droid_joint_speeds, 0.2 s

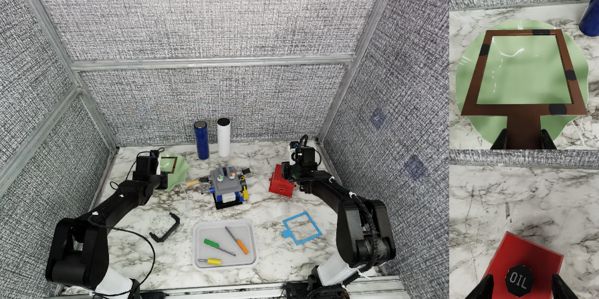R joints 1 92 58 -8 0 -1, 446 -298 146, 75 1 -66, 2 -100 1, 51. L joints -9 90 57 -13 -7 -4, 425 255 141, 71 0 -71, -4 -100 -4, 27. Camera -124 6 885, 68 -3 -73, -5 -100 -1

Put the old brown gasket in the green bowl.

[0.00, 0.00, 0.00, 0.00, 0.00, 0.00, 0.44, 0.23, 0.15, -0.09, 0.30, 0.10, 0.11, 1.00]
